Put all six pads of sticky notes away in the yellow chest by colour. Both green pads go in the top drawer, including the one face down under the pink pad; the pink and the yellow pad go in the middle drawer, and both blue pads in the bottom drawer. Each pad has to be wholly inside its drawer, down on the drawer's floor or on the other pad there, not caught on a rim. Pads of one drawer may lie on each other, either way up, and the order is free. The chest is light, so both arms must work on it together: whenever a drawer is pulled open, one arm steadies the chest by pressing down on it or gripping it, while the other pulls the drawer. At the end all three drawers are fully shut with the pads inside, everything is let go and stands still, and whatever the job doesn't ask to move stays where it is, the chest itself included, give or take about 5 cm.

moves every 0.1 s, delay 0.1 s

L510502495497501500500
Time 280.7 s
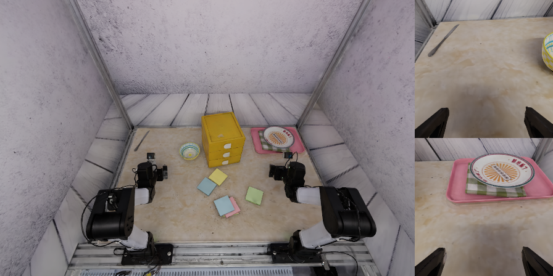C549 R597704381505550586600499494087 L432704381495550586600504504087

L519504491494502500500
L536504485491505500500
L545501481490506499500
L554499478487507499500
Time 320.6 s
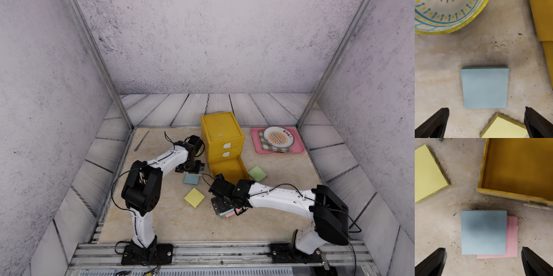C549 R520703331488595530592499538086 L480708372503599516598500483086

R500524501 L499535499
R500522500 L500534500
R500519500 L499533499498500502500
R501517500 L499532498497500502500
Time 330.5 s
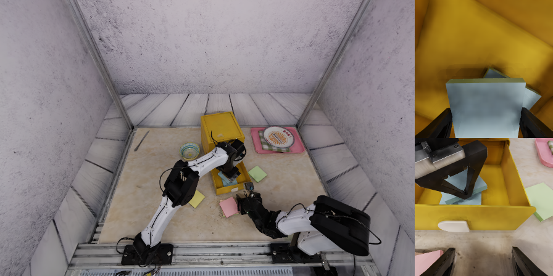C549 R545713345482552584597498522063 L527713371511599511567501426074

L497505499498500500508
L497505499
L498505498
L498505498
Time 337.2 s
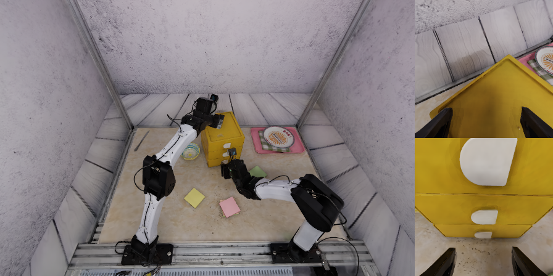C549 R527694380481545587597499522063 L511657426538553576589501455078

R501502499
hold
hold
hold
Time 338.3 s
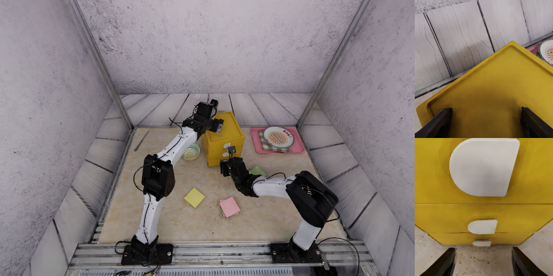C549 R527694386482544588598499521062 L511665426538555574589501455078

R490498523502497501500 L501512502
R490499522502497501500 L501518501500500499500
R492501516501497500500 L500518500
R494503511 L500518499
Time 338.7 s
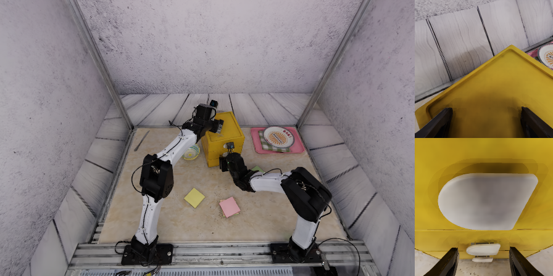C549 R525693391481542589598499521057 L511664426539551577589501454078

R495503507 L499518498497500501500
R495503507 L499518498496500501500
R495503507501498500469 L499519498496500501500
R496502506501498500469 L499518498496499501500
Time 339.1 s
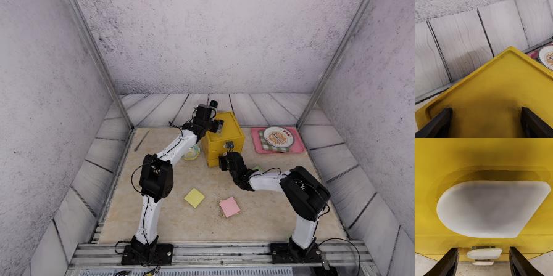C549 R525694392481542589598499521050 L511664427539549578589501454078

R496499505501498501484 L499518498496500501500
R497498505501499501492 L499518497495500502500
R500498496502499501492 L499518497495500502500
R503498486502500501492 L499518497494500502500
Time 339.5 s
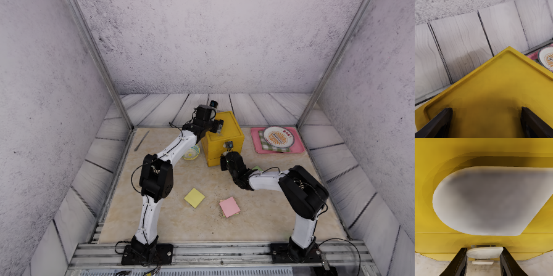C549 R524694393481542589598499522036 L511664427539548578589501454078

R508498466 L499517497494500502500
R513498448 L499517497495500502500
R517499435 L499516497495500502500
R518500432499502500490 L499516497495500502500
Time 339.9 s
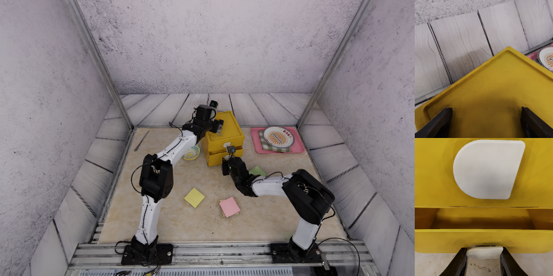C549 R527694384480540589597499523036 L511664427539548578589501454078

R519500433 L499515497495500502500
R519500433 L499515497495500501500
R517500438 L499514497495500501500
R516500443 L499514497496500501500
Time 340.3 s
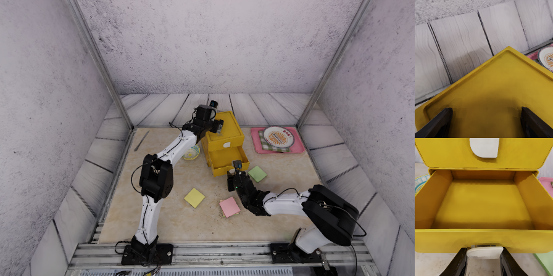C549 R531694364480540589597499523036 L511664427539548578589501454078

R513499455499501499490 L499514498496500501500
R511499465 L499514498496500501500
R507498478 L499514498496500501500
R505498486 L499514498496500501500
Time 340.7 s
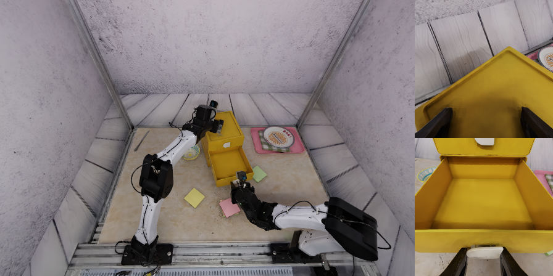C549 R534694352480541589597499522036 L511664427539548578589501454078

R504498491501500500536 L499514498496499502500
R504498491501499500536 L498514499496499502500
R506499492501500499522 L498514499496499501500
R508502493 L498514499496499501500
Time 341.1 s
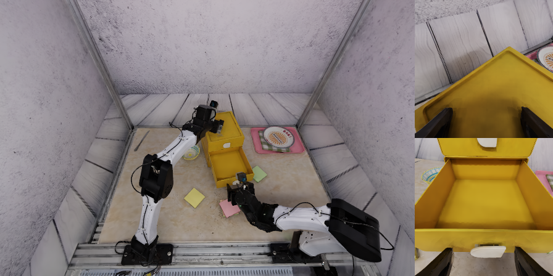C549 R533693350479541589597500523070 L512664427540549578589501454078

R509500490 L498514499496499502500
R511497488499502498500 L498514499496499502500
R512494486499502498500 L498514499496499501500
R513494485499503497500 L498514499496499501500
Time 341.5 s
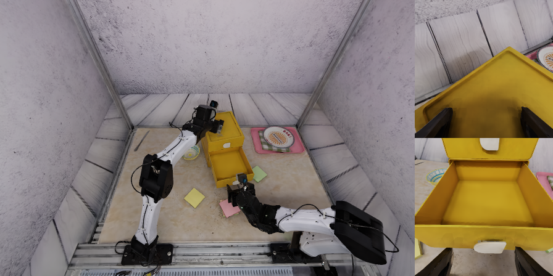C549 R533692348477540589597500525070 L512664427540549578589501454078

R512496487499503497500 L498514499496499502500
R511497490500504497500 L498514499496499501500
R509498494500504498500 L498514499496499502500
R508499497500504499500 L498514499496499501500
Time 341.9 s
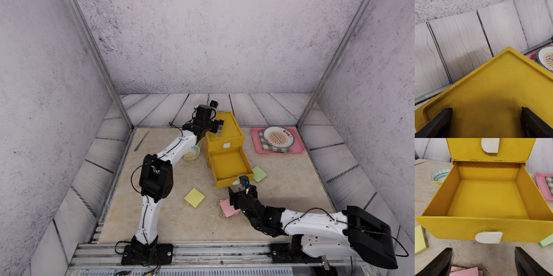C549 R534690344477541588597499526070 L512664427540549578589501454078

R507498499500504499500 L498514499496499501500
R507497499501503500500 L498514499496499502500
R506496499501503500500 L498514499496499502500
R506497499501503500500 L498514499496499502500
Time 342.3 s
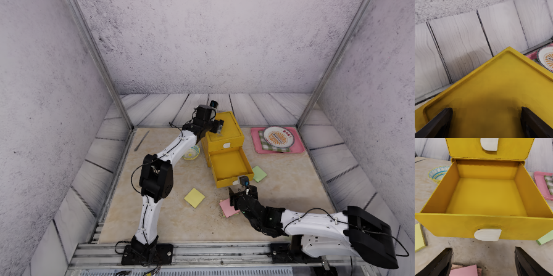C549 R535690344478541588597498525070 L512664427540549578589501454078

R505498499 L498514499496499501500
R504500500 L498514499496499501500
R502500500 L498514499496499502500
L498514499496499502500
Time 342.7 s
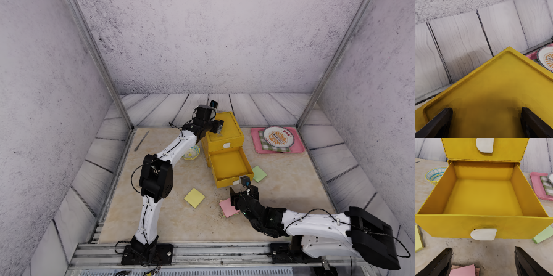C549 R536689344480541589597498523070 L512664427540549578589501454078

L498514499496499502500
L498514499496499501500
L498514499496499501500
R498506495496498500500 L498507498495499502500
R496512490493497498500 L498500497495499502500
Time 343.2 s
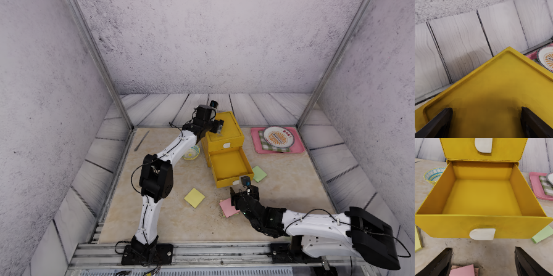C549 R536689344480541589597498523070 L512664427540549578589501454078

R491521482486494497506 L498492498495499502500
R487527476481492495506 L499483500497499501500
R485533473476490493515 L500477503
R485538471473489490512 L501470505
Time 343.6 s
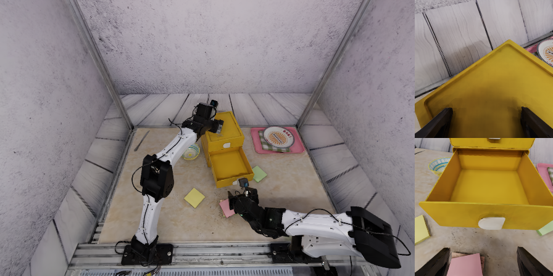C549 R533692340477549584596499527078 L511665424538556573589500454078

R488538473473489489506 L501468503505501498500
R489534475474489490500 L502464502507503498500
R492527480478491491500 L499462489506508498500
R493522484482493493500 L495461475504514499500
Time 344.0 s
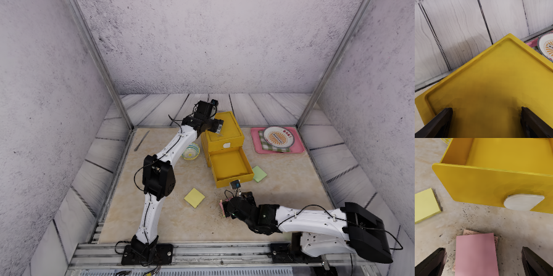C549 R528699334474568569593499536086 L510665423537562570589500454078

R497517488487495495500 L487462453501523501500
R501515492491497496500 L481463436498529503500
R503512495494498497500 L475470427497535506500
R502510497495499497500 L473478424498539508500
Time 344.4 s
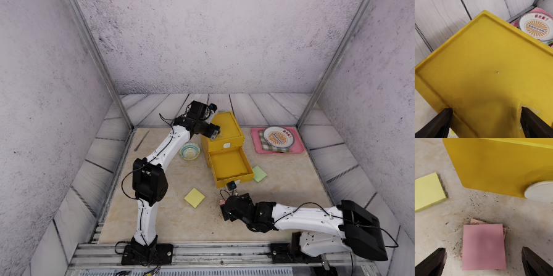C549 R527701331474575561591499540086 L506663407547570553578496437078

R502509498496499498500 L478487425501544508500
R502509498496499498500 L481491425504549508500
R501507499497499498500 L484498431507552508509
R501505498 L485500438512553507509
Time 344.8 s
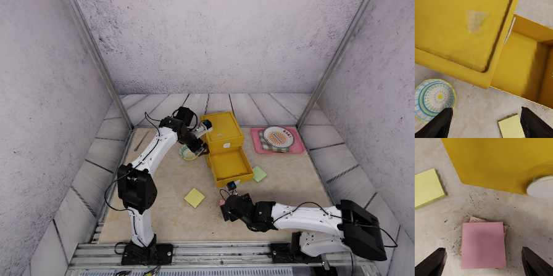C549 R527702330475577559591499541086 L495671381552583518550487414080

R501503499 L486506445516554505505
L487512451518555504500
L490520461521555503500
L492528469522554502500
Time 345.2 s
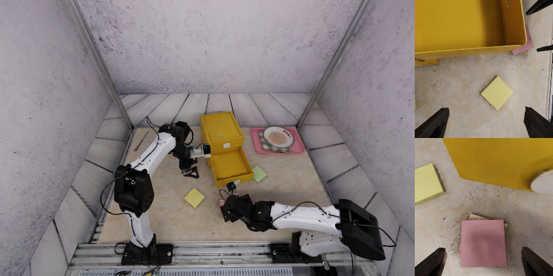C549 R527704330475578557591499541086 L488683358545588485505481402086

L494533478524551501500
L498534487525548499500
L501529501526541497500
L505524511526535495500
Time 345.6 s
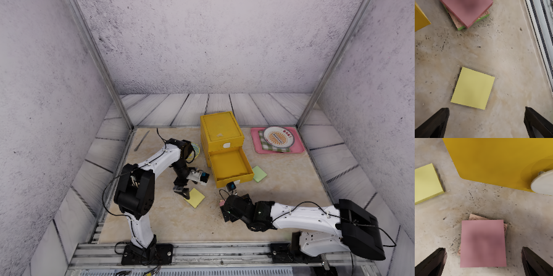C549 R527704330475578557591499541086 L483699340529589465462477411086

L508515519525527493500
L510511522522521493500
L511502526520514492500
L513495529519510492500
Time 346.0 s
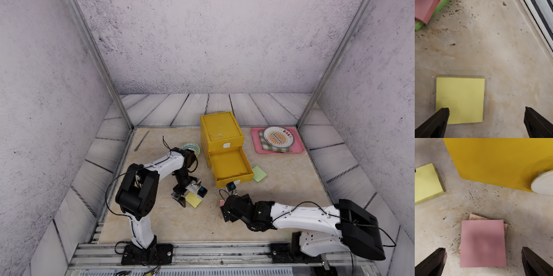C549 R527704330475578557591499541086 L481708335520591463442481421086

L513492529518507492500
L513491528517505492500
L513491527516505493500
L513491526516504493500
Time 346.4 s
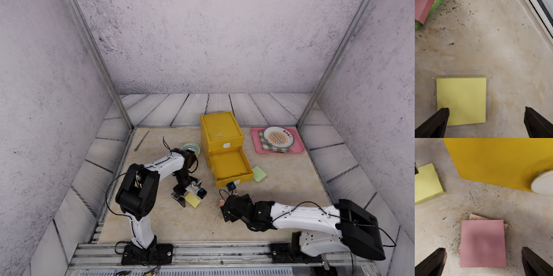C549 R527704330475578557591499541086 L481709336520592465438484423086

L512490524514504493500
L511490522512502494500
L508492517509501496500
L505496511505500497500
